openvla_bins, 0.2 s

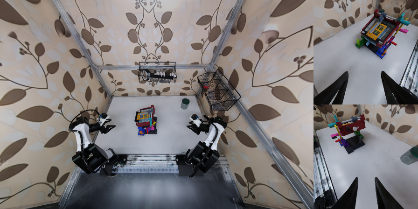R 259 161 745, -64 -2 76, 61 -61 50, 37. L -363 153 757, 63 -8 77, 67 56 -49, 71. Camera 896, -2 -64 -77

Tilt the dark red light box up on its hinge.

done
